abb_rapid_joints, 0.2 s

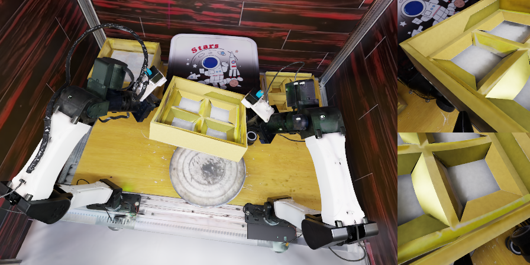R joints 12 69 85 -78 -35 -35, 214 -157 317, 26 65 -71, 85 -50 -15, 0. L joints -26 69 89 -63 20 18, 252 123 352, 47 -60 -65, -79 -62 0, 0. Camera -132 -25 914, 46 3 -89, 8 -100 1
T_ROB_R: MoveAbsJ [11.8,68.6,84.9,-77.8,-35.4,-34.7], vmax, fine, tool0;
T_ROB_R: g_MoveTo 0.0;
T_ROB_L: MoveAbsJ [-25.8,68.9,88.6,-63.2,20.0,18.3], vmax, fine, tool0;
T_ROB_L: g_MoveTo 0.0;

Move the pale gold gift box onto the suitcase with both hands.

T_ROB_R: MoveAbsJ [11.1,75.3,89.9,-66.2,-43.5,-34.1], vmax, fine, tool0;
T_ROB_L: MoveAbsJ [-23.7,75.4,92.1,-58.6,34.0,21.2], vmax, fine, tool0;
